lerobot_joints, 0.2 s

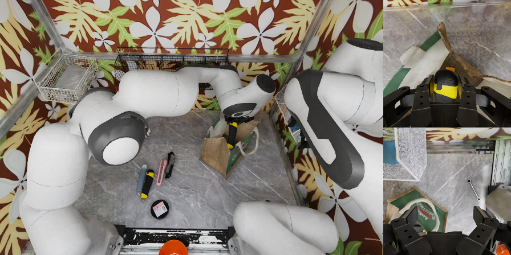R joints -7 -53 -10 -150 -9 99 33, 270 -411 381, 4 -2 -100, -100 0 -4, 85. L joints -43 32 -16 -87 32 120 -116, 464 -257 227, 33 9 -94, 1 -100 -9, 36. Camera -114 -61 887, 63 0 -77, 2 -100 1
{"right_j1.pos": -6.9, "right_j2.pos": -53.4, "right_j3.pos": -10.5, "right_j4.pos": -149.8, "right_j5.pos": -8.8, "right_j6.pos": 99.3, "right_j7.pos": 32.8, "right_grip.pos": 100, "left_j1.pos": -43.3, "left_j2.pos": 31.8, "left_j3.pos": -15.5, "left_j4.pos": -86.7, "left_j5.pos": 31.8, "left_j6.pos": 120.4, "left_j7.pos": -116.3, "left_grip.pos": 42}

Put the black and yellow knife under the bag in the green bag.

{"right_j1.pos": -6.9, "right_j2.pos": -53.4, "right_j3.pos": -10.5, "right_j4.pos": -149.8, "right_j5.pos": -8.8, "right_j6.pos": 99.3, "right_j7.pos": 32.8, "right_grip.pos": 100, "left_j1.pos": -43.6, "left_j2.pos": 33.6, "left_j3.pos": -14.6, "left_j4.pos": -88.6, "left_j5.pos": 33.1, "left_j6.pos": 124.1, "left_j7.pos": -118.2, "left_grip.pos": 0}
